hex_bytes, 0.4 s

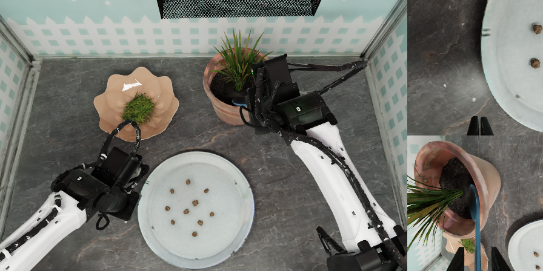R 117 673 371, -12 84 53, 21 55 -81, 25. L -205 817 174, 4 99 12, 93 0 -37, 0. Camera 916, -1 91 40, 100 1 0

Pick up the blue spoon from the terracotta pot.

7F38057FB80C7F7804FFF804800800800800800FFF
